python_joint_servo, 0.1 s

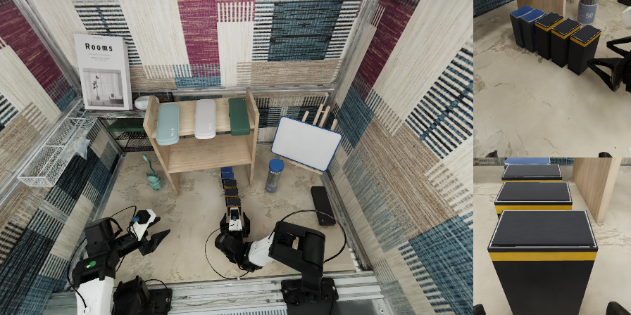R joints 68 106 35 39 63 29, 279 -41 74, 97 -1 -26, 0 -100 1, 75. L joints 18 34 36 -49 56 43, 196 218 210, 60 -67 -43, -75 -66 -1, 60. Camera -83 -31 900, 64 -4 -77, -6 -100 0
right.servo_j([1.180, 1.856, 0.603, 0.674, 1.104, 0.511])
right.gripper.move(0.075)
left.servo_j([0.310, 0.596, 0.636, -0.855, 0.970, 0.743])
left.gripper.move(0.060)

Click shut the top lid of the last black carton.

right.servo_j([1.242, 1.735, 0.609, 0.421, 1.177, 0.630])
